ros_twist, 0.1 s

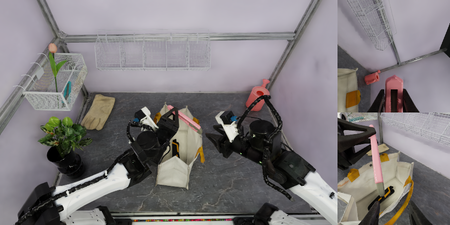R 245 -99 317, 68 64 -36, 69 -72 4, 41. L 308 35 348, 91 -41 11, -22 -26 94, 25. Camera -115 59 866, 63 -1 -77, -1 -100 0

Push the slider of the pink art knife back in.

right_twist: {linear: {x: 0.071, y: 0.113, z: 0.030}, angular: {x: 0.01, y: 0.05, z: -0.04}}
right_gripper: {position: 0.040}
left_twist: {linear: {x: 0.000, y: 0.000, z: 0.000}, angular: {x: 0.00, y: 0.00, z: 0.00}}
left_gripper: {position: 0.000}
